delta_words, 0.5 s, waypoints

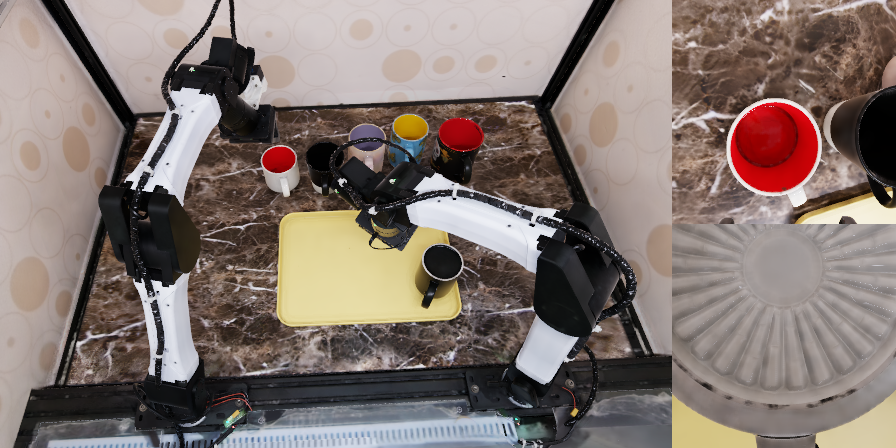R 91 719 410, 10 92 37, 82 13 -55, 14. L -159 652 594, 25 89 38, 96 -19 -18, 45. Camera 837, -1 86 51, 100 2 0

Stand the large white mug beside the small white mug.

R left 46 up 80 away 26 tipaway 5 ccw 3 tipleft 37 close 14 L right 28 up 40 near 42 tipnear 5 ccw 9 tipright 38 open 1
